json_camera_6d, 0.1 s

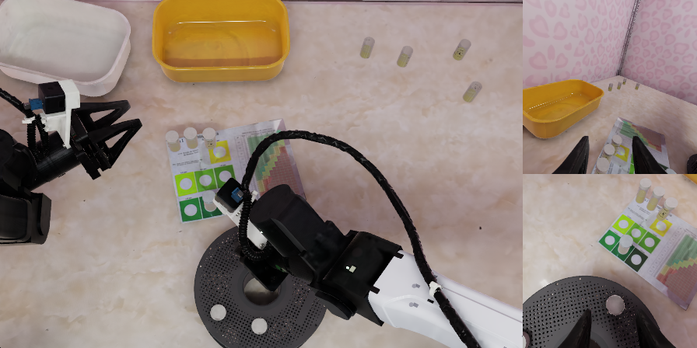R -16 90 790, -50 -6 86, 63 -72 31, 42. L -200 -85 818, 85 -50 19, 52 68 -52, 42. Camera 877, 2 -38 -92
{"right": {"position": [-0.016, 0.090, 0.790], "rotation": [-0.600, -0.696, -0.394, 0.626, -0.715, 0.311], "gripper": 0.042}, "left": {"position": [-0.200, -0.085, 0.818], "rotation": [-0.129, -0.538, -0.833, 0.518, 0.680, -0.519], "gripper": 0.042}}

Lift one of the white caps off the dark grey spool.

{"right": {"position": [-0.019, 0.090, 0.808], "rotation": [-0.603, -0.696, -0.389, 0.627, -0.716, 0.308], "gripper": 0.042}, "left": {"position": [-0.199, -0.085, 0.819], "rotation": [-0.129, -0.538, -0.833, 0.519, 0.679, -0.519], "gripper": 0.042}}
